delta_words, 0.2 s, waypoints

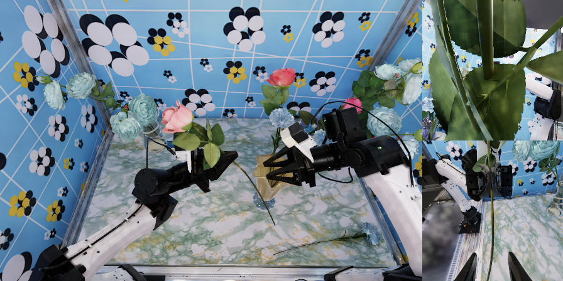R 144 488 319, -94 33 -4, 1 15 99, 36. L 48 439 324, 88 -47 12, 6 -13 -99, 0. Camera 888, 0 77 64, 100 0 0

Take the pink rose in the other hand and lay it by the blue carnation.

R left 15 down 6 tipaway 0 open 1 L right 0 tipaway 0 close 1
